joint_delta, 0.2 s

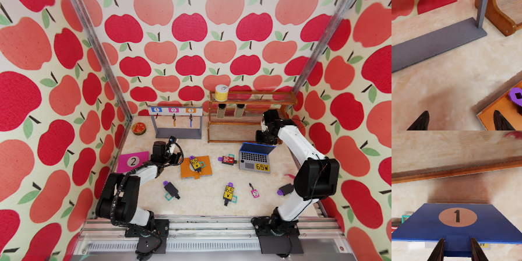R joints 3 98 85 -58 4 12, 391 -292 161, 34 -5 -94, -16 -99 -1, 30. L joints -11 85 35 12 10 12, 375 199 90, 73 -33 -61, -44 -89 -5, 71. Camera -131 77 889, 64 0 -77, -1 -100 0

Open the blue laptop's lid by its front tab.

R479601639374488486489 L461514561423530550499
